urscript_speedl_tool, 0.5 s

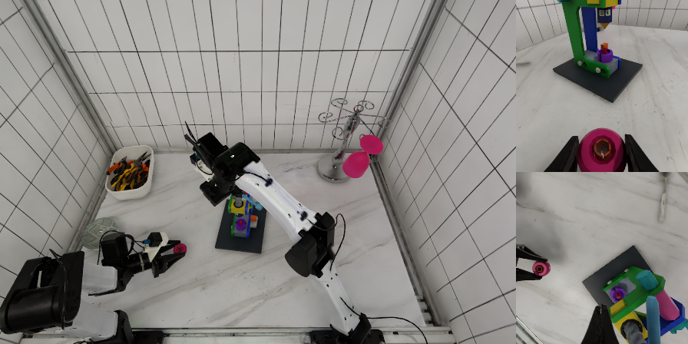R -129 661 479, -31 91 29, 69 0 72, 0. L -259 822 379, 83 29 47, 49 2 -87, 41. Camera 893, -1 76 65, 100 1 0

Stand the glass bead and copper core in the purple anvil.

speedl(in_tool([0.000, 0.000, 0.000, 0.00, 0.00, 0.00]), a=5) # right
rq_move(255) # right
speedl(in_tool([0.049, 0.051, 0.078, 0.44, -0.20, -0.07]), a=5) # left
rq_move(255) # left
